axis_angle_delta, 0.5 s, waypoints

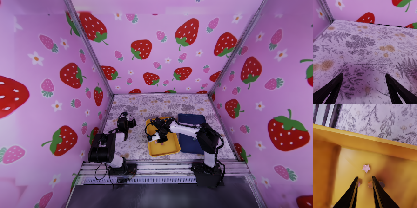R 193 46 53, -14 32 -94, 93 36 -2, 31. L 383 305 64, 86 1 -51, 5 -100 7, 93. Camera -105 60 889, 63 0 -78, -1 -100 0

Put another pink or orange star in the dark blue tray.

right position: -0.1 1.3 -3.0; rotation: 0.32 -0.08 -0.94 1.2; gripper: 3.2
left position: 0.0 0.0 0.0; rotation: 0.83 -0.42 -0.37 0.1
